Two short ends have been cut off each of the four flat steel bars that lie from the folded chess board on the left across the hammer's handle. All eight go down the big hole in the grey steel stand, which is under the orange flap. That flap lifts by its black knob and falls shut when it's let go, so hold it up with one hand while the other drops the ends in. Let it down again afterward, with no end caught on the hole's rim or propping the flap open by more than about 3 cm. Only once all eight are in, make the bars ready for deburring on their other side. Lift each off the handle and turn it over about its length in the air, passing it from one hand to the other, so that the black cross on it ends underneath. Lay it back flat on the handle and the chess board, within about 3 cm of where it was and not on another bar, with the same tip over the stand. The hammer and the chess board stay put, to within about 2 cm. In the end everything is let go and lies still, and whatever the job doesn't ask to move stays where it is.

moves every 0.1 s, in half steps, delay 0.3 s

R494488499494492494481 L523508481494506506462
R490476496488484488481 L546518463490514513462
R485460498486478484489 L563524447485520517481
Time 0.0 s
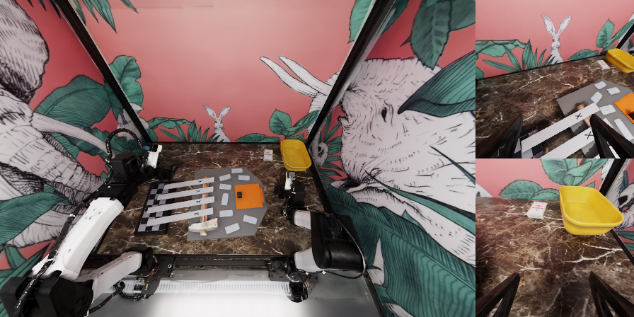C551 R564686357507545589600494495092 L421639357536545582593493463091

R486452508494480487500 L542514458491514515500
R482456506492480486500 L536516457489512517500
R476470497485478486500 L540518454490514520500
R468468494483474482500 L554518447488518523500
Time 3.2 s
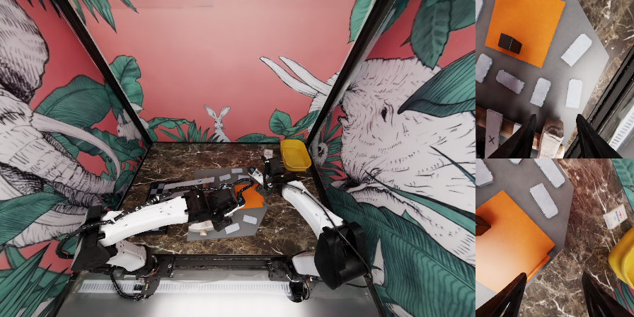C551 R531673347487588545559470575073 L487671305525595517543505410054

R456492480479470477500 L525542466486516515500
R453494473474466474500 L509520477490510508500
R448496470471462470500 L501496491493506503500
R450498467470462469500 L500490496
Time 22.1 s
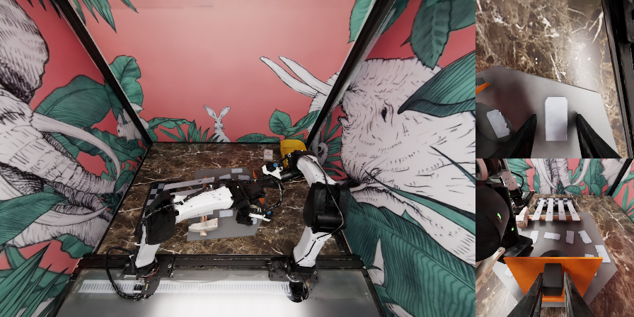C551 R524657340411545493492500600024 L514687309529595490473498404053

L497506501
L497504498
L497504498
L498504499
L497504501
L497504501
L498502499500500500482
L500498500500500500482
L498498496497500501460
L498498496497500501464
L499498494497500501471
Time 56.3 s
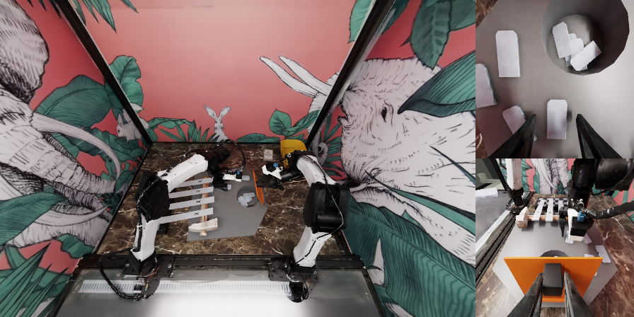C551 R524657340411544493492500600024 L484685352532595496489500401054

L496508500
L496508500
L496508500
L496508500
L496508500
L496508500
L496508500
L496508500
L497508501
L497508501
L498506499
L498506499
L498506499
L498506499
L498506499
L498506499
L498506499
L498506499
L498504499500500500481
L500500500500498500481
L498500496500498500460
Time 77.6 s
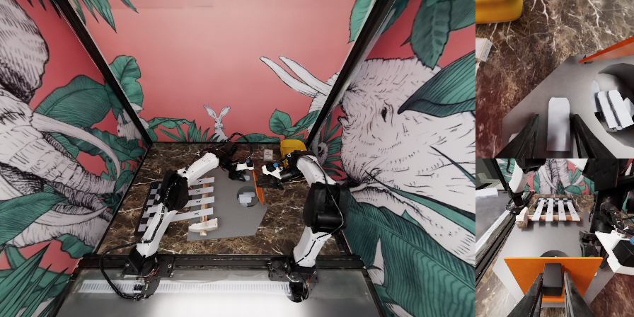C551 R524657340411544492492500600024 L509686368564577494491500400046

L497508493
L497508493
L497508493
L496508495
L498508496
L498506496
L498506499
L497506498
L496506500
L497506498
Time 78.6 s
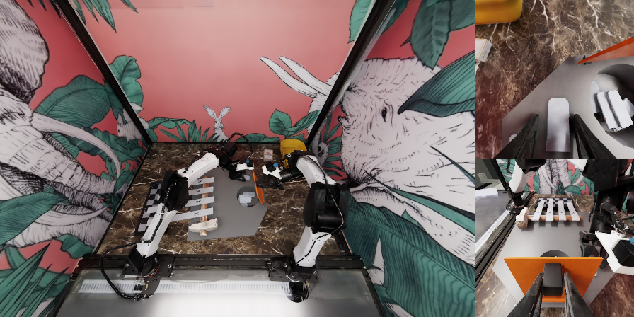C551 R524657340411544492492500600024 L509686368564576494491499400046

L496506500
L497506498
L496506500
L496506500
L496506500
L497502501499498502488
L500500500500498500488
L498500499500498500460
L498500496499500502465
L495500497499498502472
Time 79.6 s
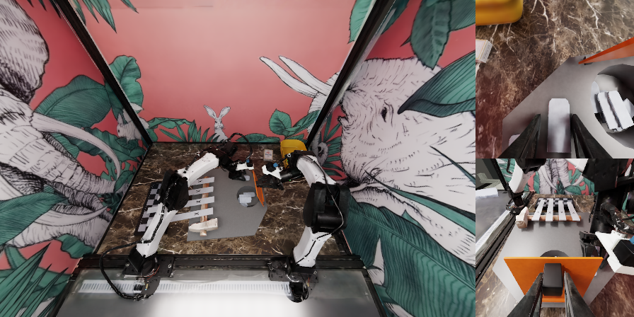C551 R524657340411544492492500600024 L510686368565576494491500400038

L495500497499498502472
L495500497498498503472
L478472498
L460444501
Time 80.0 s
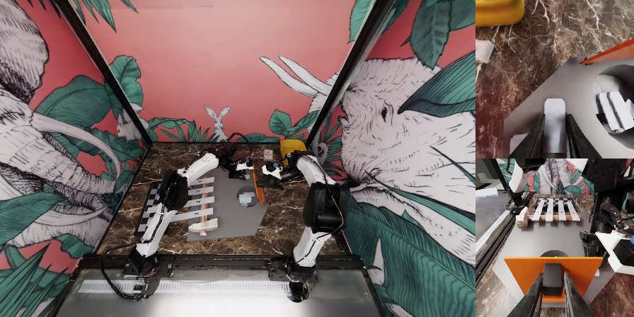C551 R524657340411544492492500600024 L510686368566575495491500400029

L438436490497496501490
L420426486502492497490
L420422469507490493490
L438416467515488488490
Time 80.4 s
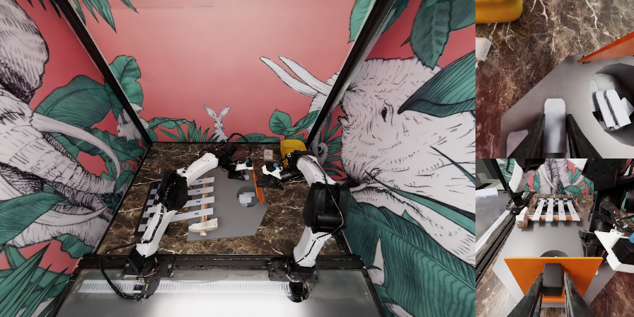C551 R524657340411544492492500600024 L508686367564576492492497400029

L477418462520488482490
L505418458525488478490
L535422463529488476490
L558424463530488474490
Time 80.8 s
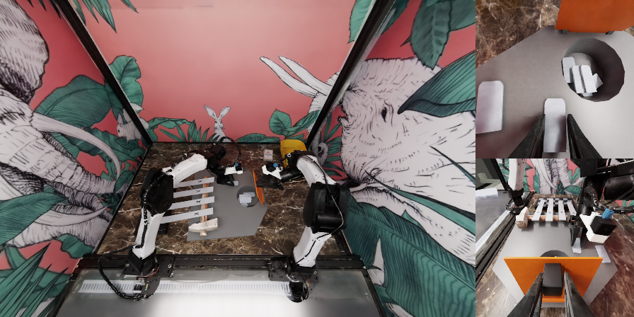C551 R524657340411544492492500600024 L490685354559580488499485401029

L560424490530490474490
L570428505528490473490
L572430516527490475490
L572432514527490475490
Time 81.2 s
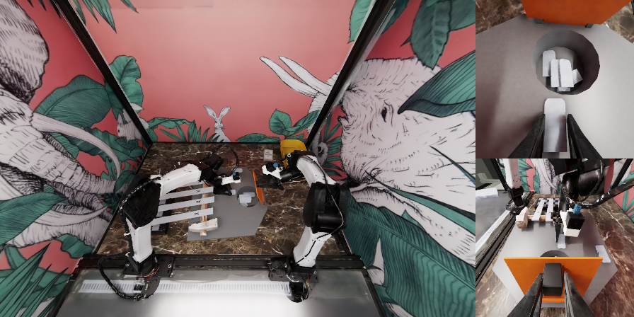C551 R524657340411544492492500600024 L491685342559580491504486401029

L560434516525494475490
L557436519521496478490
L552436525520496479490
L554438526520498479490
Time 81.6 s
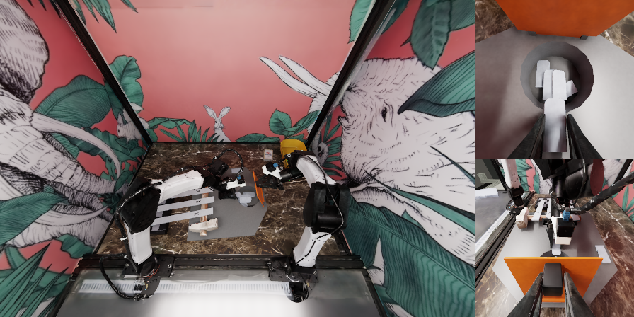C551 R524657340411544492492500600024 L497686339561579497508490401029

L556440528520500479490
L558440529521500478490
L557440533521500478490
L557440533521500478490
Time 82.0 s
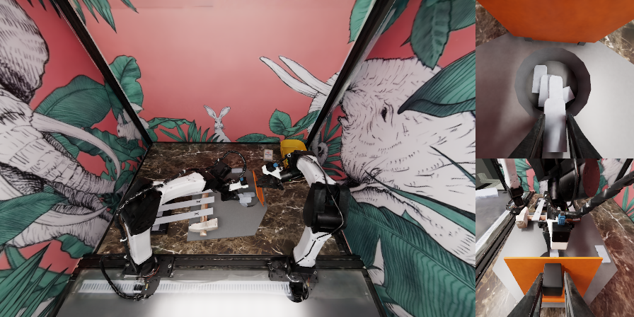C551 R524657340411544492492500600024 L500686337561579498510490401029

L560442532521502478490
L554440531521502478490
L549440531518502478490
L542440531518502478490
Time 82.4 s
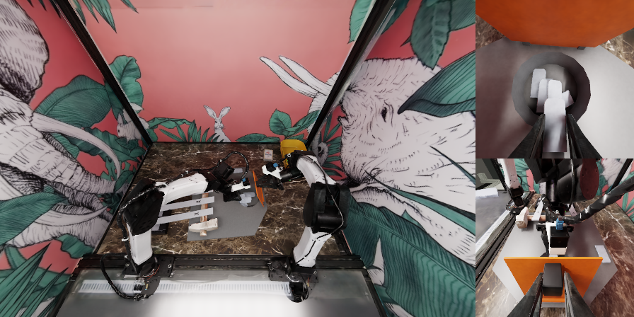C551 R524657340411544492492500600024 L502686337561579499510491401029

L542440531518502478490
L540440530518502478490
L540440530518502478490
L537442528518502478490
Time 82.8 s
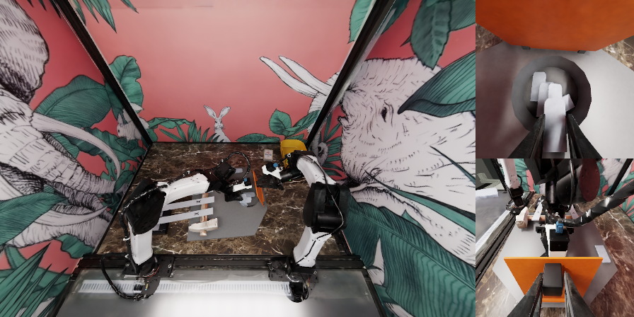C551 R524657340411544492492500600024 L504686337561579500511491401029

L532448524516502482490
L520460517511502486490
L514472508508502491490
L506482501503502495490
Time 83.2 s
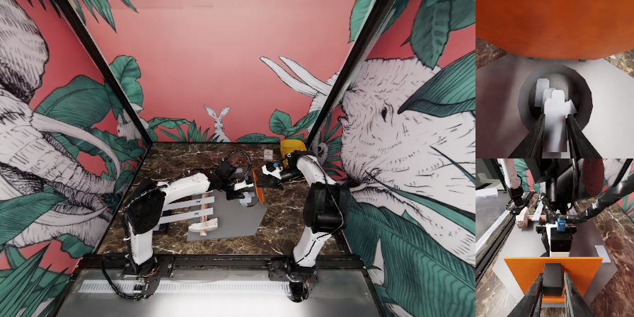C551 R524657340411544492492500600024 L507683339564577502510495401029

L501486498
L499488497
L499490497
L499490497
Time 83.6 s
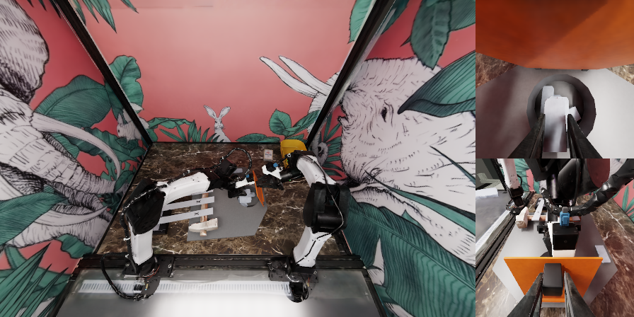C551 R524657340411544492492500600024 L509681341567574505510498401029

L499490497
L499490497
L500492500
L500494500
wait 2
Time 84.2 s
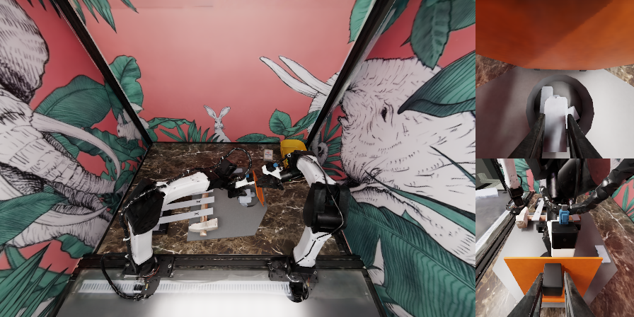C551 R524657340411544492492500600024 L509680341567574504509497400029

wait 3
L501498503503500499519
L501498503503500499519
L501498503503500499517
hold
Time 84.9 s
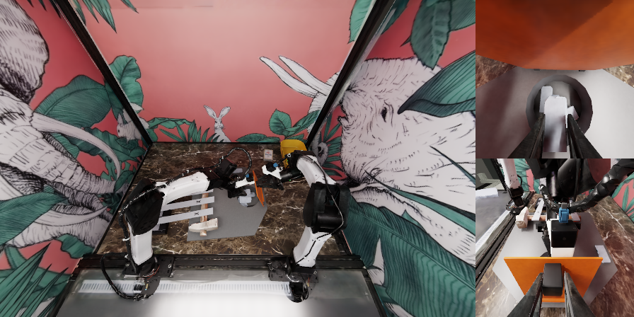C551 R524657340411544492492500600024 L509680341567574504509497400029

hold
hold
L474498512500498500507
L446492523501498503507
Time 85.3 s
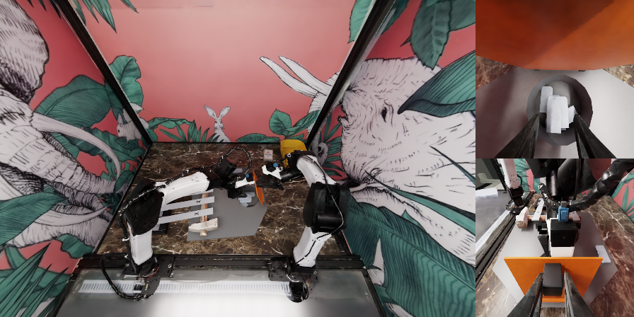C551 R524657340411544492492500600024 L509679341568574504509498400046

L434492523
L425506538495498509500
L426528544489500514500
L437540541485502517500
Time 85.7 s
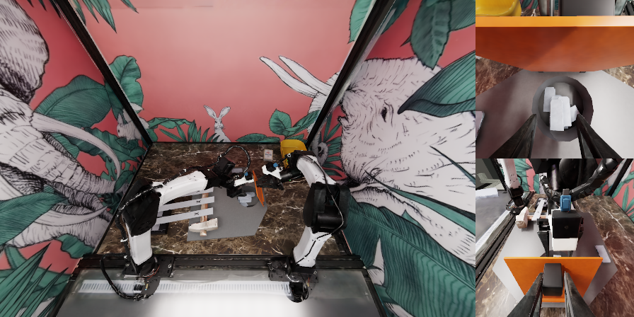C551 R524657340411544492492500600024 L507675343570571507509501400053

L451542552485504517500
L459558555482504517500
L464566551478504520500
L468572551477502519500
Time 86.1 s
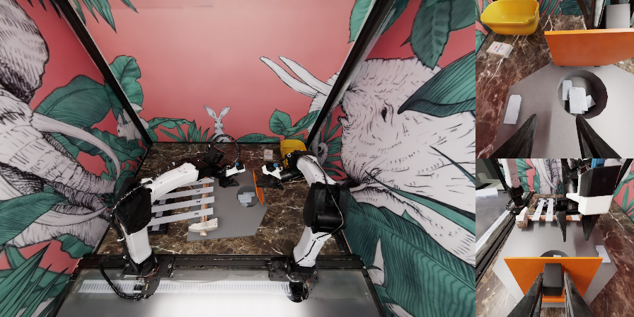C551 R524657340411544492492500600024 L498669354570570512511506401053

L475570555477502519500
L481570549476502516500
L494580541476502516500
L502590527474502515500
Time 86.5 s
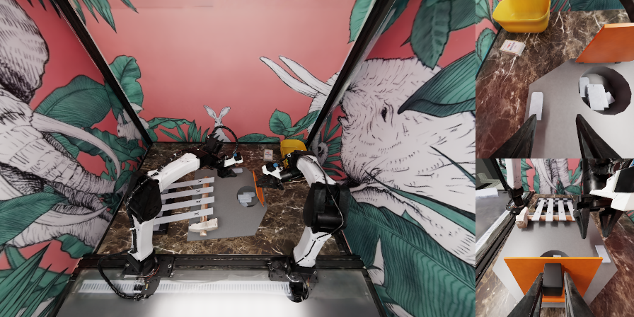C551 R524657340411544492492500600024 L496668367568572513511508401053

L507592519474502515500
L505590510474500515500
L500592496475500513500
L496592483475500513500
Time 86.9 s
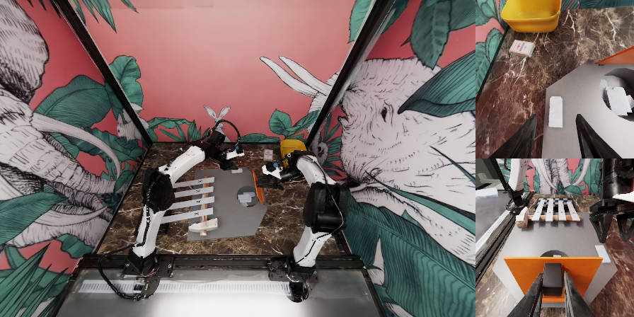C551 R524657340411544492492500600024 L498670379567573513510508401053

L493594477477500511500
L494596480477500511500
L494596480477500511500
L493596481478498512500
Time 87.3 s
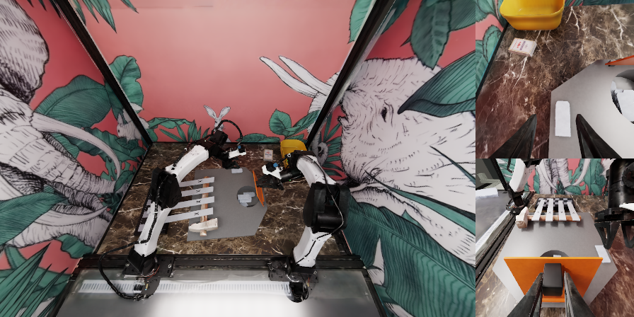C551 R524657340411544492492500600024 L500673382567573512510507401053

L491596480479498511500
L491598480479498511500
L491590480479500511500
L492574483482500510500
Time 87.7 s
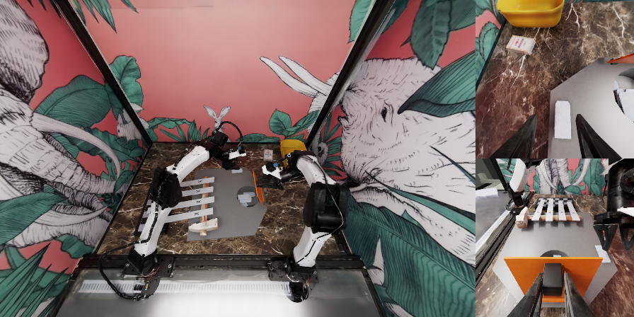C551 R524657340411544492492500600024 L500676382567574511510506401053

L492572483482500510500
L492572483480498509500
L492572483480498509500
L492572483480498509500
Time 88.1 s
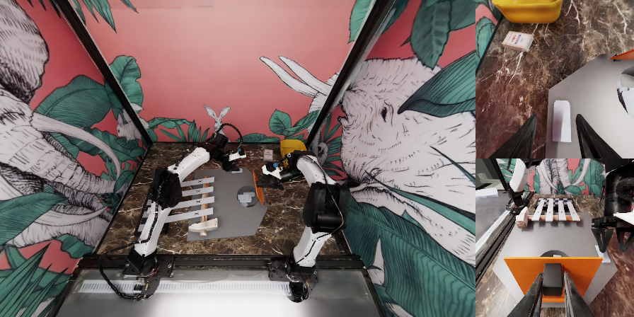C551 R524657340411544492492500600024 L500678382566574511510506401053

L491568480482500510500
L492550483486500508500
L494524487490500505500
L495508492493500503500
L495508492
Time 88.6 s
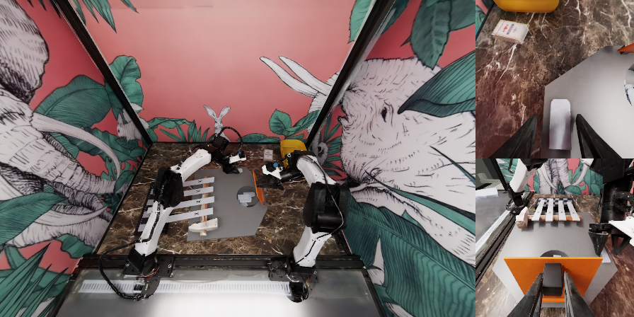C551 R524657340411544492492500600024 L499685381564576507510501401053

L494508494
L495508497
L497508498
L497506501
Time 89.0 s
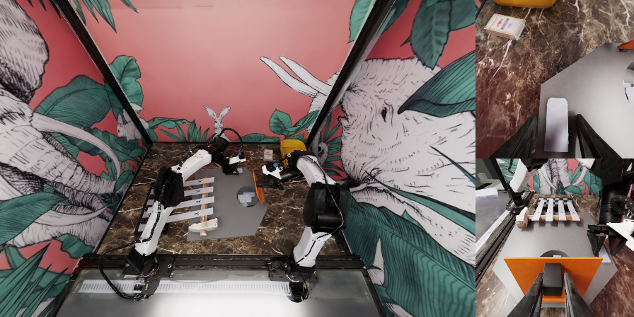C551 R524657340411544492492500600024 L499686380564577505510499400053

L497506501
L497506501
L497506501
L497506501
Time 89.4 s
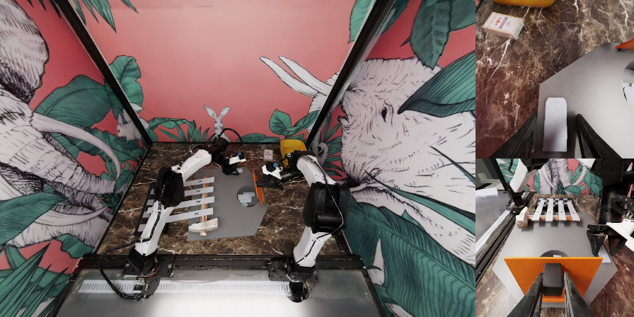C551 R524657340411544492492500600024 L499686379564577504510498400053

L498506499
L498506499
L498506499
L497506501
L497504501500498500482
L500500500500498500482
L499500497500500500460
L500502488497502501464
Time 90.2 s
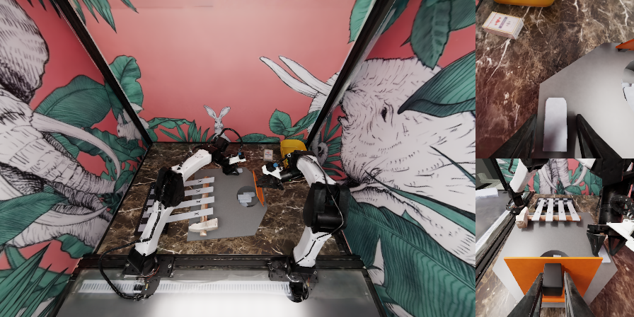C551 R524657340411544492492500600024 L499686380564577505510498401049

L501502487496502500471
L501502487496502500471
L501502487496502500471
L481474488
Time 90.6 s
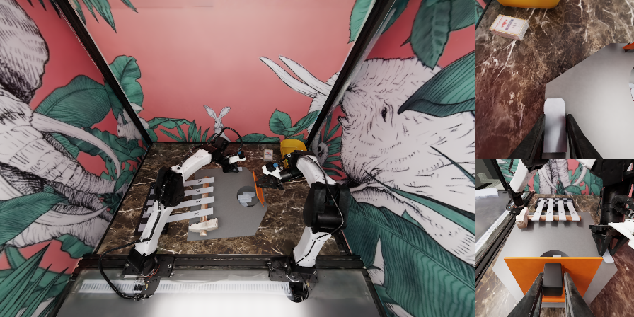C551 R524657340411544492492500600024 L499686381564576507511500401029

L463446491
L449434468
L441422447497502498490
L452420430501500494490
L473416427511502490490
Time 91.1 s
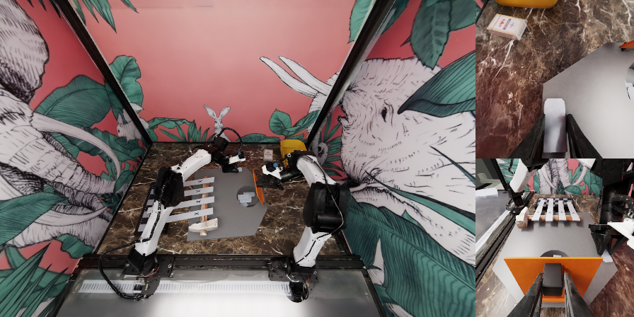C551 R524657340411544492492500600024 L498686380564577505510498401029

L497418463518502485490
L517418473523500481490
L532420468527500479490
L527422475524500480490
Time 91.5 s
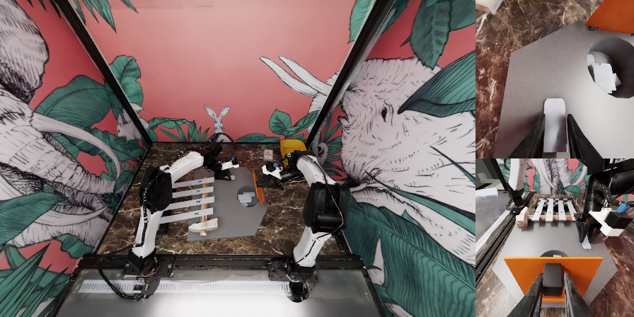C551 R524657340411544492492500600024 L488685365559581496510487401029

L537418471525500478490
L544424471526498476490
L535428482524496480490
L547424482525496478490
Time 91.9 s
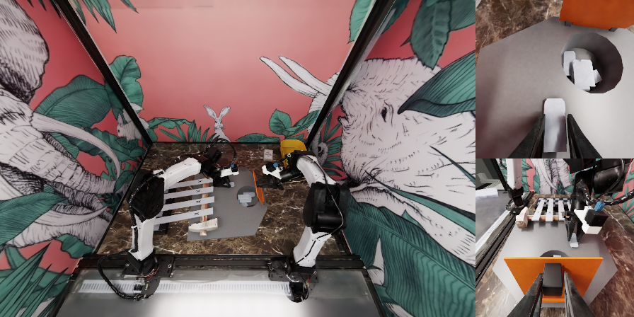C551 R524657340411544492492500600024 L488685354560580495509488401029

L556428478525496478490
L546432486524496477490
L557430488524498477490
L560432497521496478490
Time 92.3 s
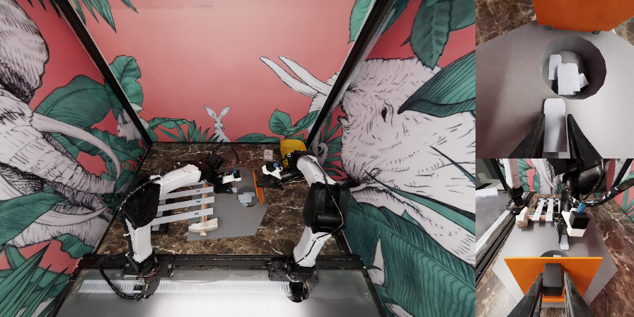C551 R524657340411544492492500600024 L491685345560580496508489401029

L560434497521496478490
L549434504520496479490
L546436510519496481490
L543438517517494480490
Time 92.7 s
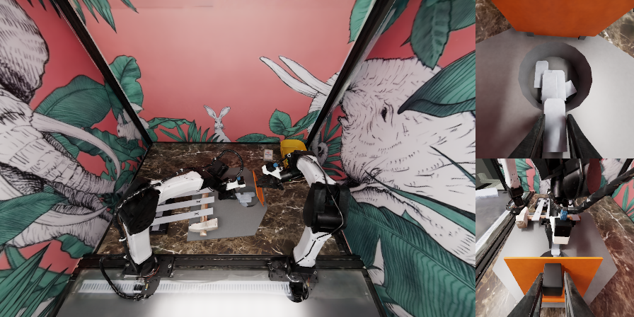C551 R524657340411544492492500600024 L497686338562579497508491401029

L547438520517496480490
L547438522517496480490
L547442522516498482490
L546442524516498482490
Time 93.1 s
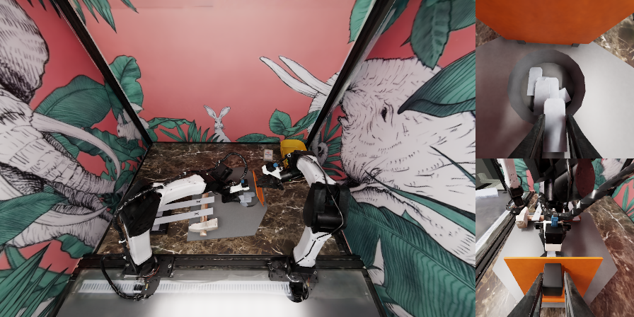C551 R524657340411544492492500600024 L501686335562579498508492401029

L549442528517498480490
L549442528517498480490
L546442528517498480490
L540442530517498480490
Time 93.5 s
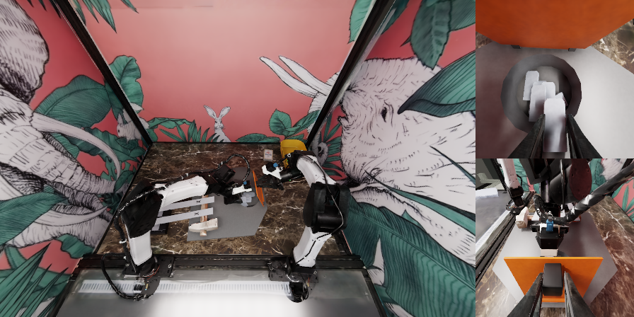C551 R524657340411544492492500600024 L504686334562579499508492401029

L535442531516498482490
L533442530514498481490
L533442530514498481490
L532442529514498481490
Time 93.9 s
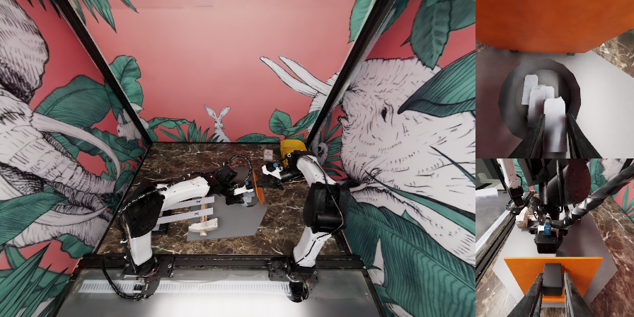C551 R524657340411544492492500600024 L506686333562579500509493401029

L528446527513500482490
L521458520511500486518
L513472510508500491519
L505482503503500495517
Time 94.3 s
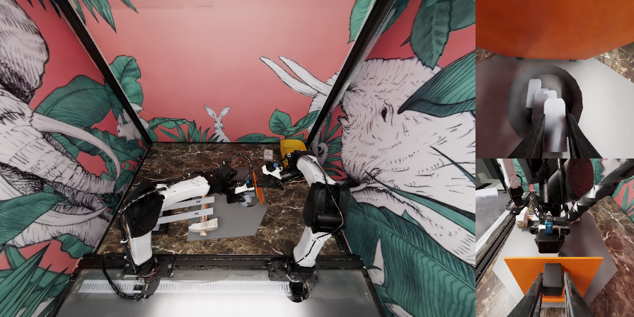C551 R524657340411544492492500600024 L508683336565576503509496401029

L505484503503500495500
L505484503503500495500
L503484502
L503484502
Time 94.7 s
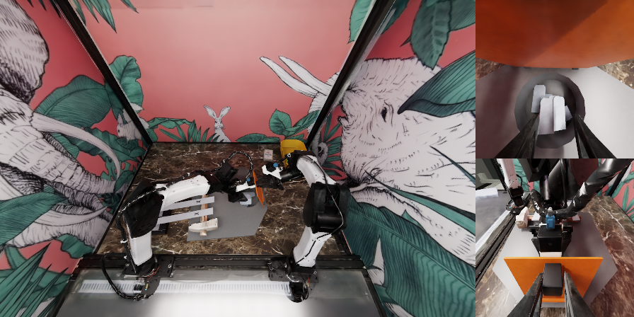C551 R524657340411544492492500600024 L509681337566575504509497400046

L503484502
L503484502
L503486502
L503488502
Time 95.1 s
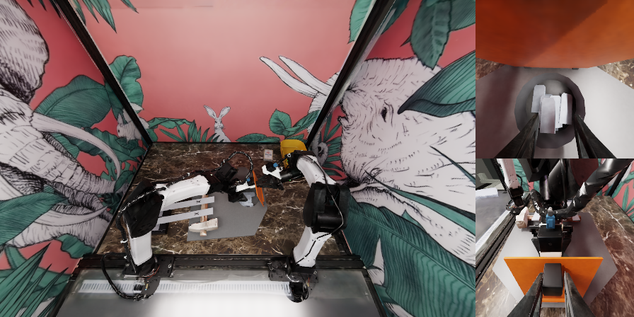C551 R524657340411544492492500600024 L509681337566575504509497400046

L504492500
L506494499
L506496499
L506494499
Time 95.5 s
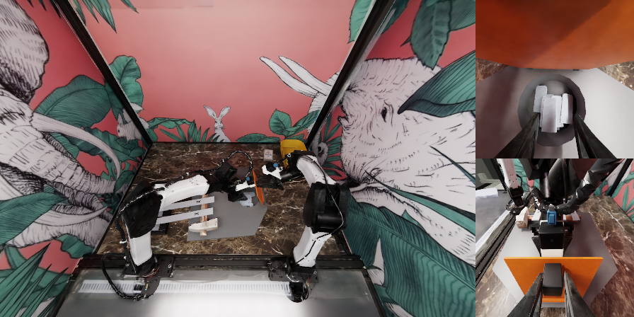C551 R524657340411544492492500600024 L509680337567574505510498401046

L506496499
L506496499
L504496498
L504496498
L504496498
L504496498
L503496499
L503496499
L503496499
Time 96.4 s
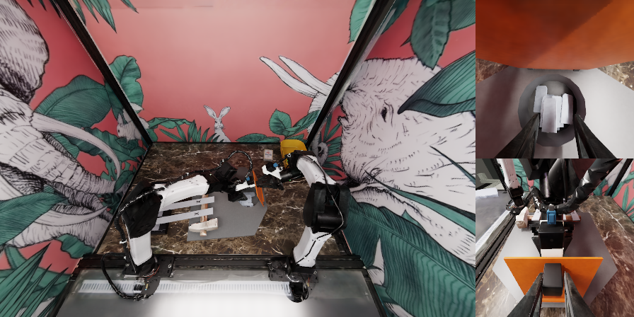C551 R524657340411544492492500600024 L509680337567574505510498401046

L478480498494492499500
L453464497489480498500
L435458495485474498500
L416482491472464506500
L403524494459454517500
L395554491450448523500
L394560486446446526500
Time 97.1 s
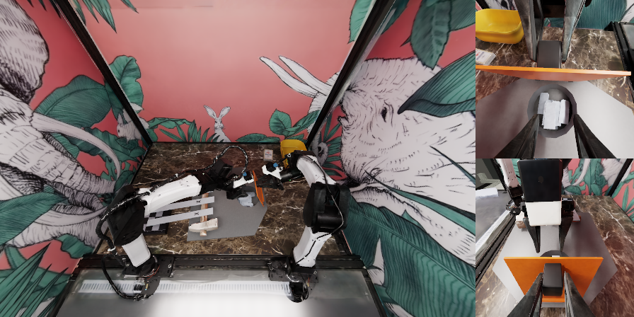C551 R524657340411544493492500600024 L508665336575565511514500401046

L390558484446442526500
L389556485446440526500
R485506498501500484490 L387560484446440526500
R469510497501500468490 L386566483444440526500
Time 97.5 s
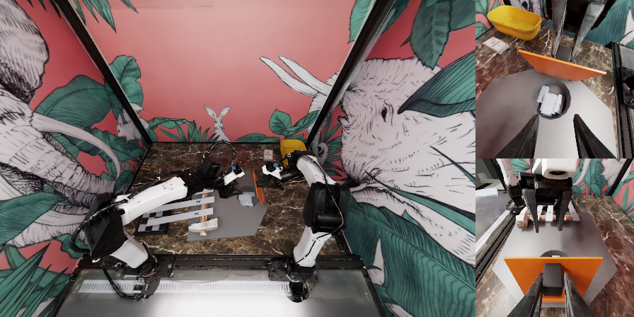C551 R524657340411544493492500600024 L499659335576563516532485406046

R457516497502502454490 L387572482444440526500
R453522497504502448490 L388576480444440526500
R455524496505504447490 L390578477444440526500
R460526496504504448490 L388578475444440526500
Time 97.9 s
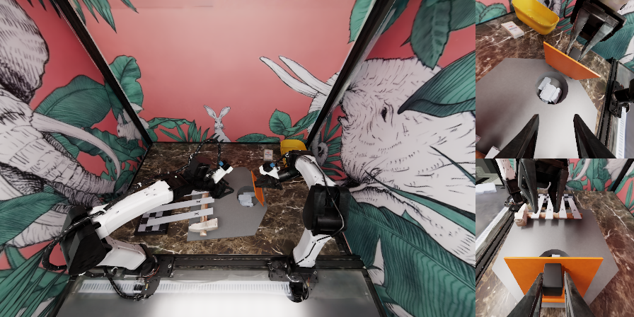C551 R521658340415552492491501600024 L489655334574563523551470419046

R464530497504504448490 L389578474444440526500
R467530496505504449490 L388580473444440526500
R472532497504502451490 L390582469441440527500
R474532496504502451490 L390584469441440527500
